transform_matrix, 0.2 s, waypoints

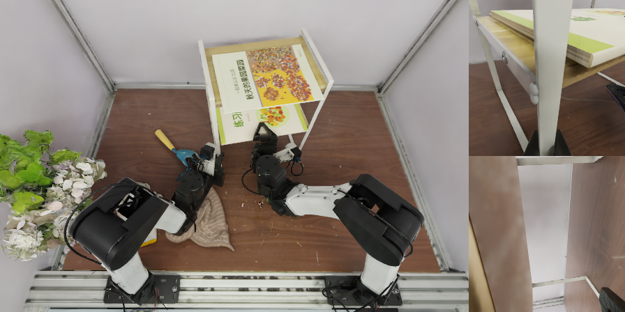R 426 -27 129, 99 5 -14, -14 1 -99, 94. L 377 102 93, 91 -39 -17, -39 -92 1, 11. Camera 9 58 769, 47 0 -88, 1 -100 1
right matrix: 0.046 -0.143 0.989 0.426 -0.999 0.014 0.049 -0.027 -0.021 -0.990 -0.142 0.129; gripper: 0.094
left matrix: 0.157 -0.393 0.906 0.377 -0.058 -0.919 -0.389 0.102 0.986 0.009 -0.167 0.093; gripper: 0.011

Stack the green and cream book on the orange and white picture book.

right matrix: 0.059 -0.243 0.968 0.386 -0.996 -0.076 0.042 -0.033 0.063 -0.967 -0.247 0.101; gripper: 0.092
left matrix: 0.157 -0.393 0.906 0.377 -0.058 -0.919 -0.389 0.102 0.986 0.009 -0.167 0.094; gripper: 0.005
